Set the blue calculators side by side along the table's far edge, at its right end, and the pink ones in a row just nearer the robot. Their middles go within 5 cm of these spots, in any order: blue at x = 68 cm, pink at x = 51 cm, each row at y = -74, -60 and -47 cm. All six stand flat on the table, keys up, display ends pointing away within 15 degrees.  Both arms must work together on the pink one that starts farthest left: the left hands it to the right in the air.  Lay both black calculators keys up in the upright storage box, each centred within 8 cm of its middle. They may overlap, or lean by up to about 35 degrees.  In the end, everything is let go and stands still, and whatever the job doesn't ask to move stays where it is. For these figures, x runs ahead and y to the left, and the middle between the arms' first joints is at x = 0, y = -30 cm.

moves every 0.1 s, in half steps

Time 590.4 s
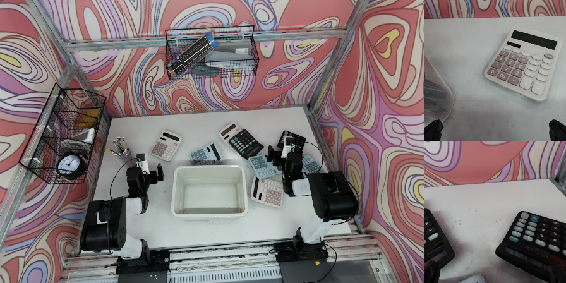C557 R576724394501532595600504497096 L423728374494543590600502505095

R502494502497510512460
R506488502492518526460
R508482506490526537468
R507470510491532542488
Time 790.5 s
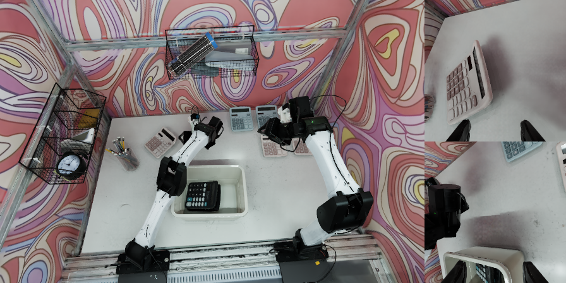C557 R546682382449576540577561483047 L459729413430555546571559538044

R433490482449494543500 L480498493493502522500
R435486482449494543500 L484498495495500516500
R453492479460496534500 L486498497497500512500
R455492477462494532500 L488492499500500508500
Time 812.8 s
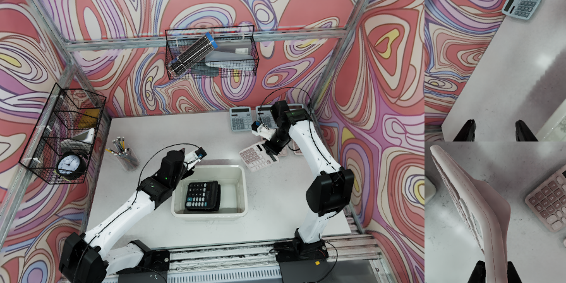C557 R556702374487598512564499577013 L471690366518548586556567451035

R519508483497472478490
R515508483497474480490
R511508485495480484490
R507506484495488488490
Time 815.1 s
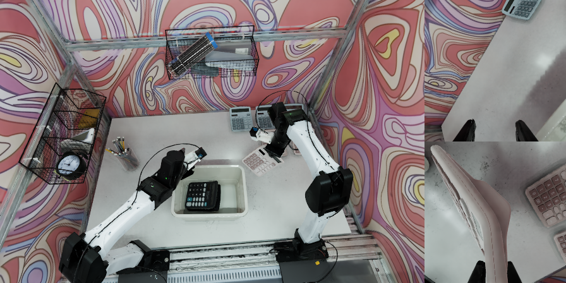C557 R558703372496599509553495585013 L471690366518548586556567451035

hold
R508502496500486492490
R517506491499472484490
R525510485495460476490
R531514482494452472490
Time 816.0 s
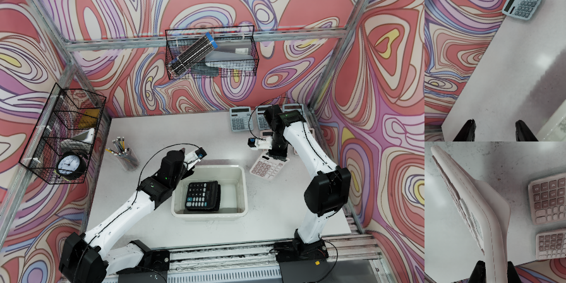C557 R562704370510599508522490597013 L471690366518548586556567451035

R534526474478446467490
R534526474478448467490
R534528474476448468490
R534528472474448468490
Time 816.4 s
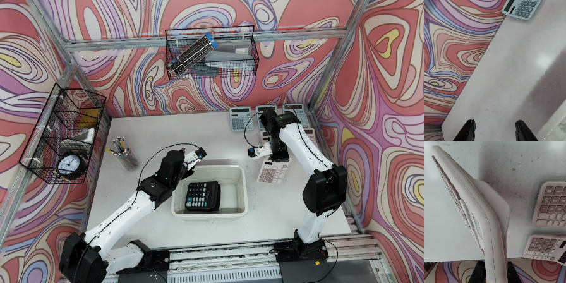C557 R564707368520598505497495600013 L471690366518548586556567451035

R534528474472448468490
R532528474470448468490
R532530474468448468490
R532530472468448468490
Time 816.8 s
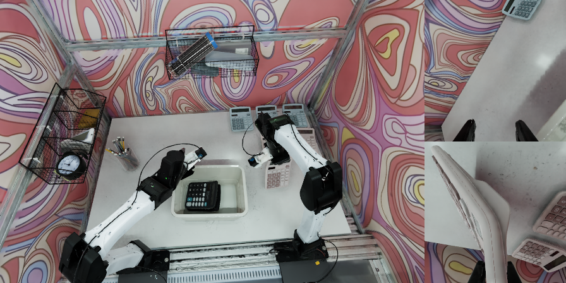C557 R566711366532595502471508595013 L471690366518548586556567451035

R532530472466448466490
R532530472466448466490
R530532474464450468490
R530534474462450468490
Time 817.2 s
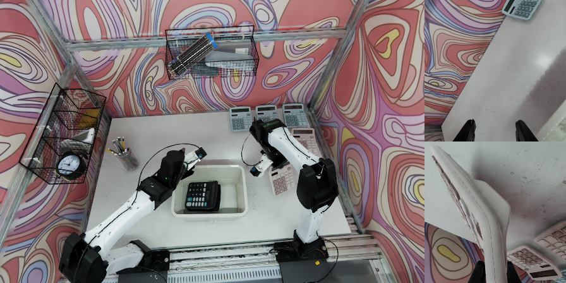C557 R568715364541591499454522586013 L471690366518548586556567451035

R527538478462450468490
R526542476462450468490
R523552477462454470490
R523558477464456470490
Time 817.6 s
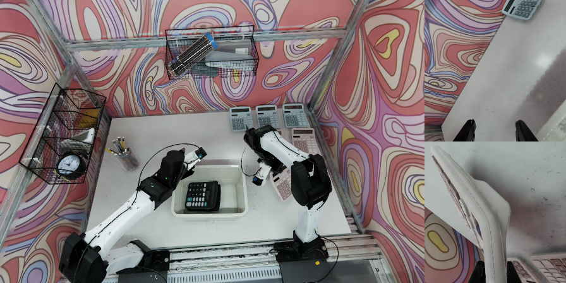C557 R568724362552585495439542567013 L471690366518548586556567451035

R519558485473468476490
R517552489481478481490
R516530493489486485490
R514526495493490488490
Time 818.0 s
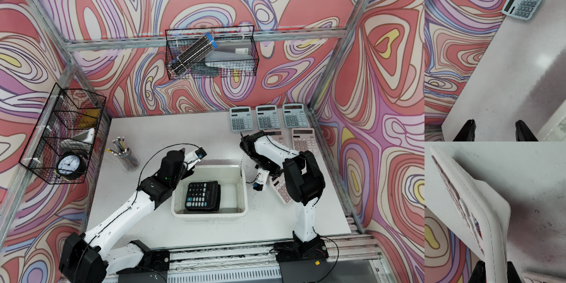C557 R568730361558582494436550558013 L471690366518548586556567451035

R508532495493494492490
R506538494493496492490
R504536494492496494490
R502536496494498498490
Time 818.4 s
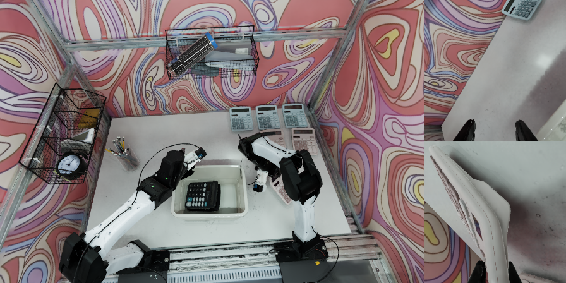C557 R568732362561579495436553556013 L471690366518548586556567451035

R502538496
R500542496
R496546498
R494550498
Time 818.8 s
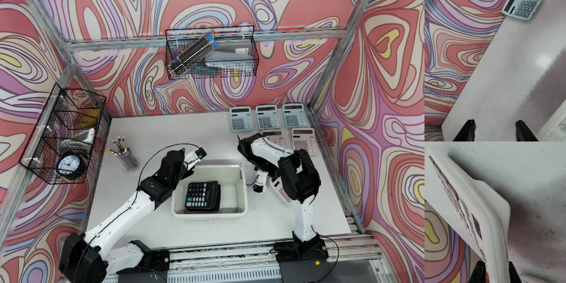C557 R569733362563577495437555555013 L471690366518548586556567451035

R494548498
R494546498498504506490
R494542498500504508490
R494542496500506508527
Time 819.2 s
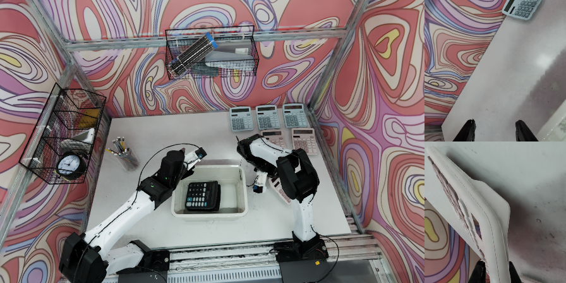C557 R568734362564577496437555554015 L471690366518548586556567451035

R494540496500506508527
R498536494498504506521
R509514487494502498500
R511498489494500496500
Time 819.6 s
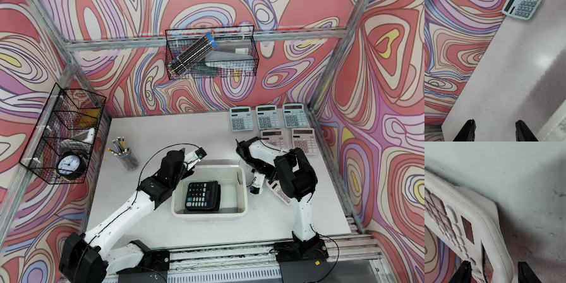C557 R566740362559581495435551556038 L471690366518548586556567451035

R511492491494500496500
R511492491494500496500
R511492491494500496500
R508492493496500496500
R508492495
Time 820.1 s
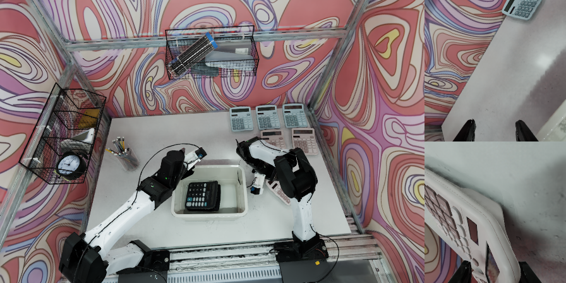C557 R566740362560580494435552555038 L471690366518548586556567451035

R506494496
R504496498
R504496500
R502496502
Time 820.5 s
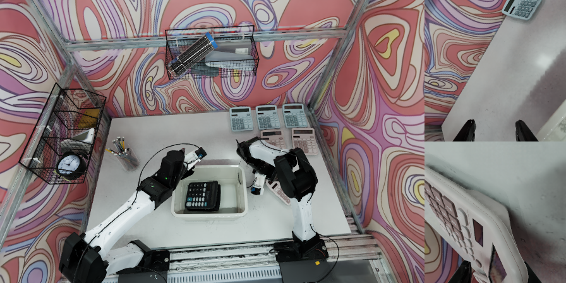C557 R567740361560579493436554555038 L471690366518548586556567451035

R502496504
R500496504
R500498502
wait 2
R480480507
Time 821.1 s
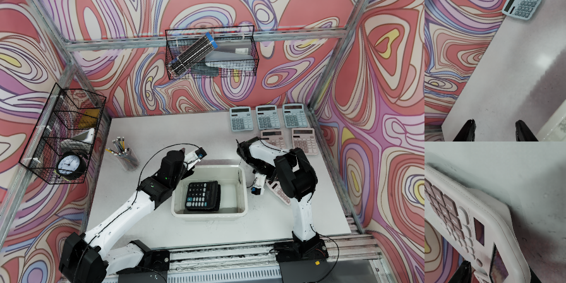C557 R567740361561579493436554555038 L471690366518548586556567451035

R459462512
R466454526509506509500
R482460533515512517500
R512476529518520525500
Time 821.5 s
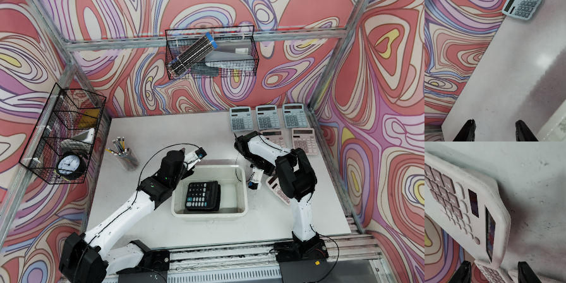C557 R564734365558581496436549559038 L471690366518548586556567451035

R528474534526526534500
R538470538534530540517
R538476536535528542517
R534484530533526542509
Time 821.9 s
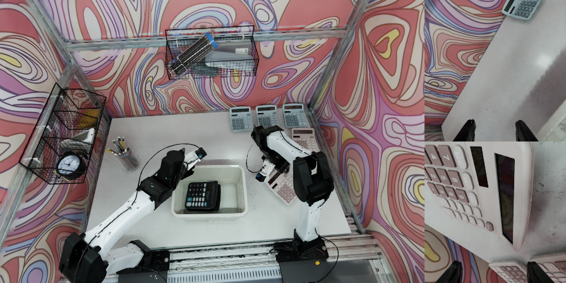C557 R575729368546589498443531576055 L471690366518548586556567451035

R532490528533524544500
R531490520531526546500
R529490516533526546500
R526492508531526546500
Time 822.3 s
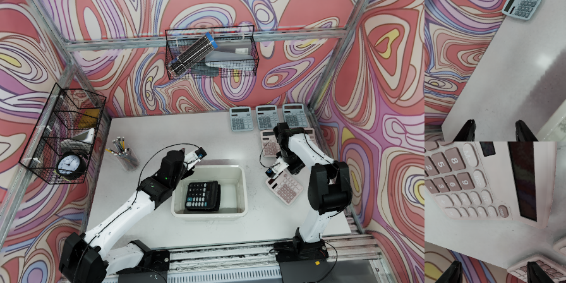C557 R585727366530595502455512589055 L471690366518548586556567451035

R522494501531526548500
R516498495529528548500
R513500491527530548500
R505502486525530548500
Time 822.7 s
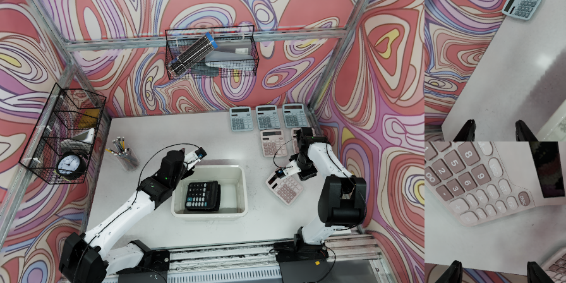C557 R592728360513599506472498596055 L471690366518548586556567451035

R499506484525532548500
R493506482523534548500
R491506481523534548500
R489506485523536546500
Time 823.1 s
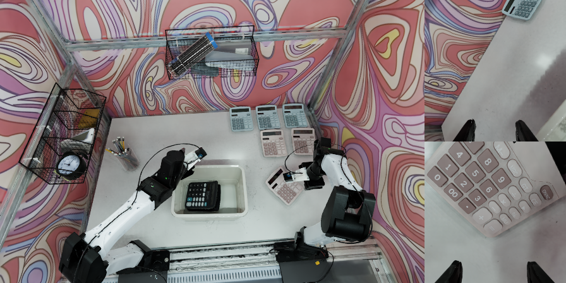C557 R595730350496599509494491599055 L471690366518548586556567451035

R487508485521538543500
R483508487521540543500
R483506489521540543500
R482506493522542541500
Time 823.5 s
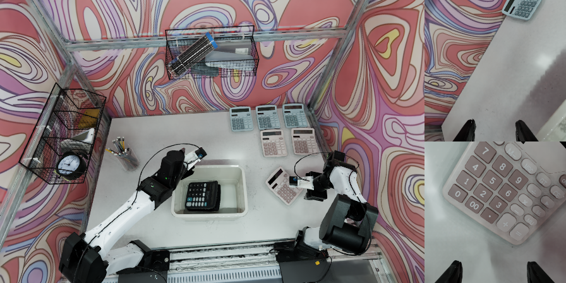C557 R595734342481597514519489598055 L471690366518548586556567451035

R484504495522542539500
R484504499520542537500
R486504499520544537500
R488504503520544535500
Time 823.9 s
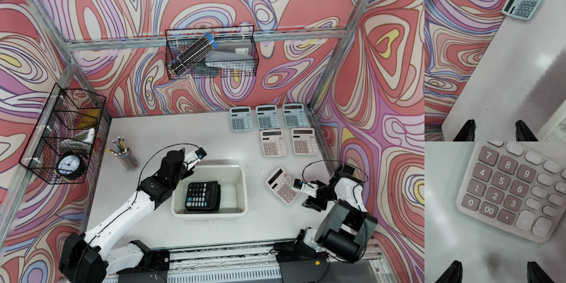C557 R594737335470593521543493590055 L471690366518548586556567451035

R488506503522546535500
R492506505522546531500
R496506508522546531500
R501508512522548527500
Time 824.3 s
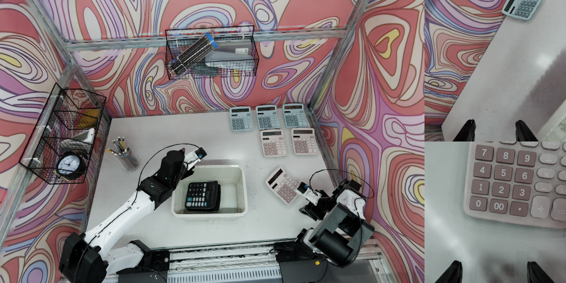C557 R593741330463587531565500576055 L471690366518548586556567451035

R505510516523546523500
R505504522523534517500
R508504531521518509500
R508504535522508503500
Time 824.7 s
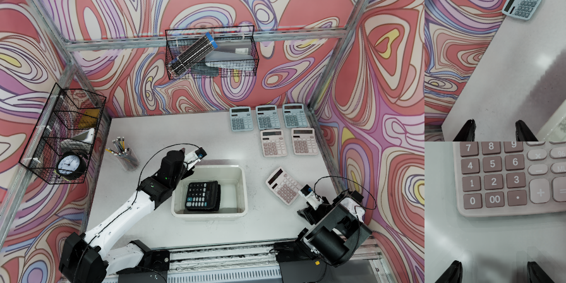C557 R592744328463584539577504564055 L471690366518548586556567451035

R508508533518504501500
R506504528516502503500
R506502528516502501500
R506504528516502501500
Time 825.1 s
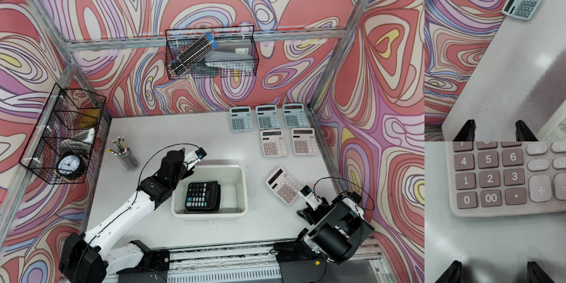C557 R593746329463584540577504564055 L471690366518548586556567451035

R504506528516502501500
R504508526516502503500
R505508522514502503500
R503508516510500501500
